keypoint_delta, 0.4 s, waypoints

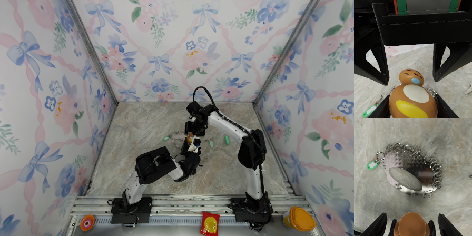R 86 753 480, -24 96 12, 97 24 -3, 68. L 80 774 445, 6 9 99, 96 27 -8, 54. Camera 886, 0 78 63, 100 0 0

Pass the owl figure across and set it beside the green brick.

R498505498495498495503501495 L500499502460489503538512496
